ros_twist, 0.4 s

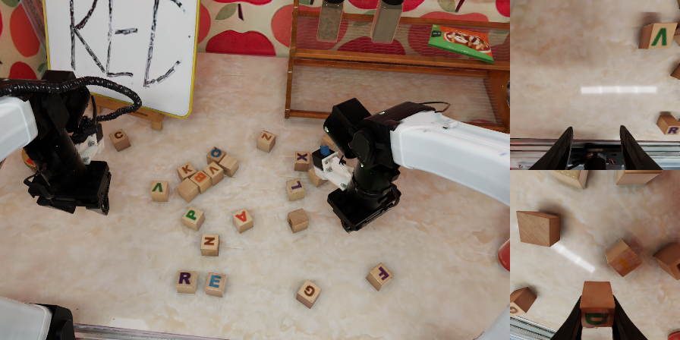R 254 -147 61, 1 0 -100, 61 -79 1, 29. L 223 303 104, 0 0 -100, 0 -100 0, 50. Camera -119 4 712, 58 4 -81, 7 -100 1

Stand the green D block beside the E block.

right_twist: {linear: {x: -0.065, y: 0.103, z: 0.002}, angular: {x: -0.01, y: 0.01, z: 0.49}}
right_gripper: {position: 0.012}
left_twist: {linear: {x: 0.000, y: 0.000, z: 0.000}, angular: {x: 0.00, y: 0.00, z: 0.00}}
left_gripper: {position: 0.050}
